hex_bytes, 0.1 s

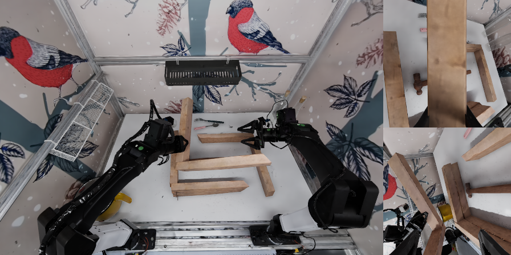R 230 553 414, -84 44 31, 37 89 -25, 75. L -41 554 374, 51 66 56, 85 -50 -18, 34. Camera 798, 0 77 64, 100 1 0

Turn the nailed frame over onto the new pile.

7927CD7EE80B7C488832D83C83984173D86D801FFF
